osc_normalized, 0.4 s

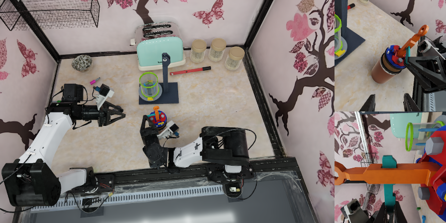R 207 38 194, 98 19 1, 1 2 -100, 11. L 235 137 211, 12 -90 -42, -84 -32 44, 34. Camera -133 -28 915, 45 -3 -89, -8 -100 -1

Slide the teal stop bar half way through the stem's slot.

[0.005, -0.006, 0.006, -0.002, -0.002, -0.008, 0.81, 0.000, 0.000, 0.000, 0.000, 0.000, 0.000, 0.26]
